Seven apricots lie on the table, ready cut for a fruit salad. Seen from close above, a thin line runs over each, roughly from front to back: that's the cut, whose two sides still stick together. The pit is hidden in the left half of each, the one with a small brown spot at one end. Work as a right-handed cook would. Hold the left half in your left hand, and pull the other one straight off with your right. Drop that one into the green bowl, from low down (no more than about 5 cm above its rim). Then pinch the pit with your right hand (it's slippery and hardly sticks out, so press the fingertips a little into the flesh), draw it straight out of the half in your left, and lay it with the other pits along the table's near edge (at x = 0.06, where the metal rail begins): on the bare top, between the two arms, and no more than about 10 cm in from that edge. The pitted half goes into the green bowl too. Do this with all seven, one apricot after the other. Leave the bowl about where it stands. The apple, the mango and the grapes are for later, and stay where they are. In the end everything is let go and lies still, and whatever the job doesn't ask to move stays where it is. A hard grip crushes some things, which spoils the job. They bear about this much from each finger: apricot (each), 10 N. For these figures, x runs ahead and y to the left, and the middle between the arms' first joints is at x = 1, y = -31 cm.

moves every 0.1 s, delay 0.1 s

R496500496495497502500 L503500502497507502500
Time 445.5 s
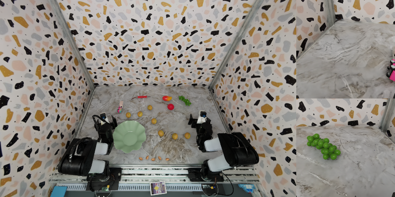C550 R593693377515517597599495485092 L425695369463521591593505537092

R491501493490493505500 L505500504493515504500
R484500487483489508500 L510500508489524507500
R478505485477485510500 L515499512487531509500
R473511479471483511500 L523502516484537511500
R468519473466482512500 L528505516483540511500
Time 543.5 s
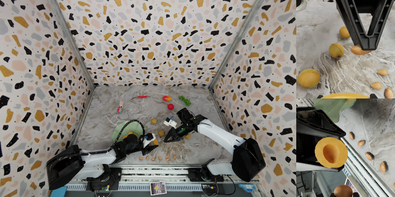C550 R527685324424559472554581523016 L513691326588533534536499407045

R508524490514509480500 L438512518484490524500
R508536486518512474500 L432519515481491528500
R506545490521515470500 L428526511477492531500
R506550498523520468500 L425529506475492532500
R505551505525522468500 L429528502475494529500
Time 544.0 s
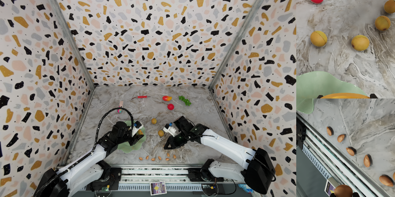C550 R528694315439578486572561533016 L488691340567558547557500418045

R505551509526524469500 L433527499476495527500
R507547514522522478500 L448526494480497522500
R509543517518519486500 L461523492484499517500
R509533519513515494500 L475520492489500512500
R504526517511510498500 L481517495492500509500
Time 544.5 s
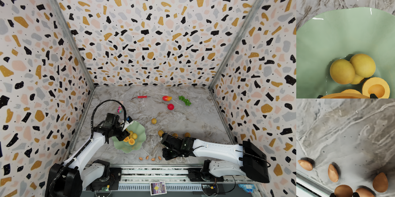C550 R529712312467594509590529532016 L466700344542583536567499425045

R500515513508506500500 L489509497496501506513
R500508509507504501500 L493504497497501503513
R501504507506503500500 L496501496498501502508
R503504506506503499500 L497501496
R505505505505503498500 L498501495
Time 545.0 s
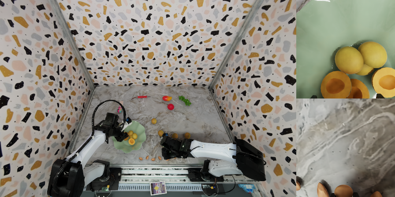C550 R528716315467593514592528528016 L463703344537586534566501425057

R506505505505503498500 L498501495
R505504504504503498515 L498500495
R504502503503502499515 L498500497
R501500502502501500509 L499499498
L500498500
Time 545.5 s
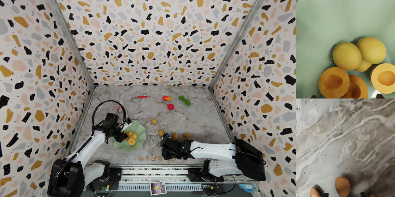C550 R530717316469593518593525527030 L462704343536588532566500425057

L501497501
L501497502
L501498502
hold
hold
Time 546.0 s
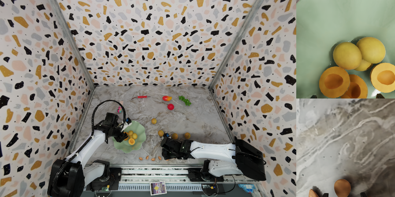C550 R530717316469593519593525527030 L462703343536588532566500425057

hold
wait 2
R500489500498500502500 L504493504500503499500
R501477501497500504500 L508486507499507499500
R502455504493500509500 L516481513498512498500
R502437508490501513500 L522480514497516497500
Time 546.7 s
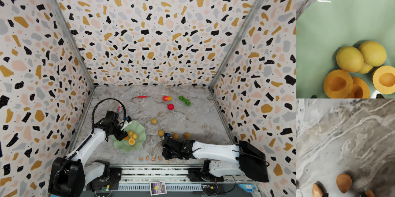C550 R530714316467592519592528526030 L463700346537588532565500424057

R505431514485500520518 L533487519496522495505
R510435513480498524518 L542491524495527495505
R514448511477496526526 L549497530495530494509
R510453507476494529518 L552499534495531493507
R502463500480491528509 L553501533495532493513
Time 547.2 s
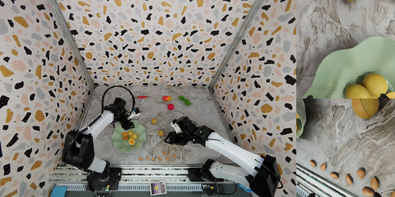C550 R535690328444582511583555509060 L476695361546587517542496409066

R496470497484491525500 L553503532495532493510
R493480492489491518500 L550507525494530493505
R492483492494492513500 L545510518493528494500
R493485495498494509500 L536516504493522495500
R494487498499496506500 L529519495493517496500
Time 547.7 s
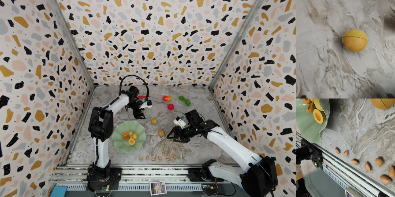C550 R536684328428569496569572502065 L496697380554584499508494401077

R496489500499497505500 L520519486493512497500
R496490501499498504500 L516517488494509497500
R497492501500498503500 L510511490495506497500
R498496500 L507506491495504498500
R500498500 L505503492496503498500
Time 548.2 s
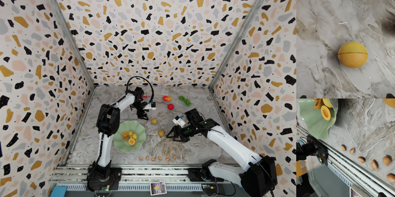C550 R535681327425566494566575503065 L502702380554584490496491401077

L505503491495502498500
L505504490495502498500
L505504490495502498500
L504504491495502499500
L502504493496501499500
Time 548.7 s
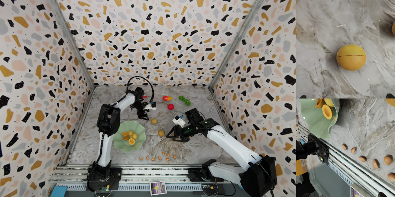C550 R535681327425566493565575504065 L503702379555583488494489401077

L501502496
hold
hold
hold
hold
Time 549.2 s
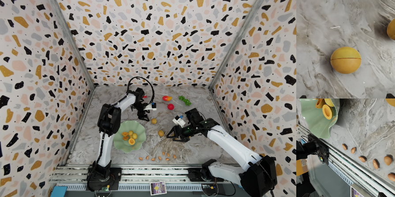C550 R535681327425566493565576504065 L503703378556582485494486401077

L503508499
L507515498
L513524497
L518530496
L519532498
L518531499
L514524502
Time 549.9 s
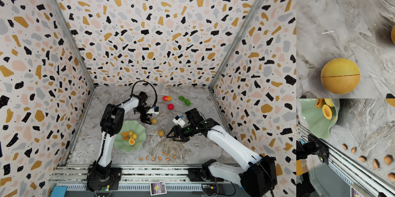C550 R535681327425566493565576504065 L509711375555582483491485401077

L511519504502498500500
L506512505502498500500
L503508505
L500506503
L500506502
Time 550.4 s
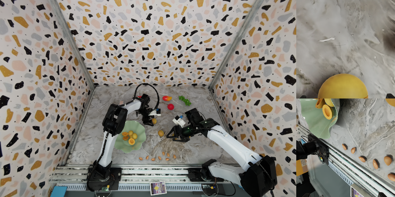C550 R535681327425566493565576504065 L512716375556581484491486401077

L499506501
L499506501
L499506501
L499504501
L499503501
